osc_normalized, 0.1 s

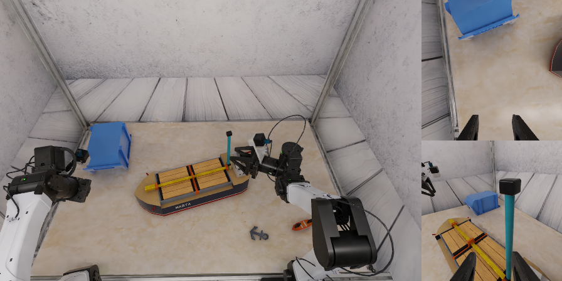R 367 -142 220, 46 89 -6, 88 -46 -8, 43. L 260 360 195, 48 11 -87, -14 -97 -20, 36. Camera -136 -49 865, 66 -1 -75, -2 -100 -1

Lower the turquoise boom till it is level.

[0.017, -0.021, 0.017, 0.004, -0.020, 0.004, 0.08, -0.001, 0.008, 0.003, -0.002, -0.005, 0.014, 0.21]
